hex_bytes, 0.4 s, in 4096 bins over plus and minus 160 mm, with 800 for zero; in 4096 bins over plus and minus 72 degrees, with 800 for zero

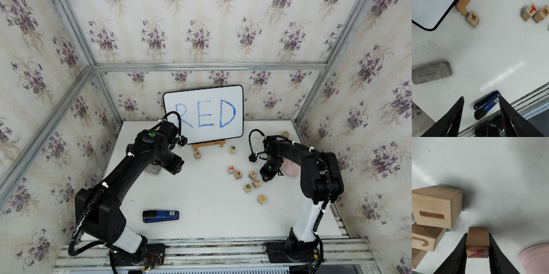R 313 857 469, 0 100 -2, 65 2 76, 29. L -131 688 423, 14 97 21, 83 0 -56, 56. Camera 875, 1 76 65, 100 -1 0

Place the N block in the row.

8237D64A671E8EB7EFCEE800800800800800800658
